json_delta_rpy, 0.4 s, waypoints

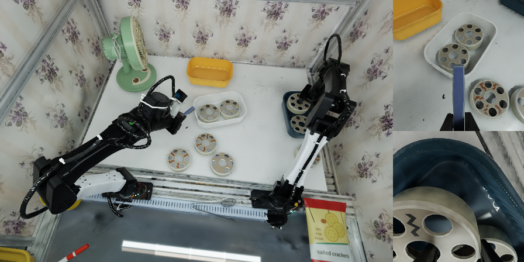R 437 -469 73, 5 -2 -100, -60 -80 -2, 40. L 247 91 209, 59 -51 -62, -65 -76 0, 10. Camera -196 8 894, 49 3 -87, 7 -100 0

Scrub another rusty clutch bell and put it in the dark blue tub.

{"right": {"position": {"x": 1.0, "y": -1.0, "z": -38.1}, "rotation": {"roll": 1.0, "pitch": 3.8, "yaw": -0.4}, "grip": 0.00}, "left": {"rotation": {"roll": -0.1, "pitch": 0.0, "yaw": 0.0}, "grip": 0.00}}
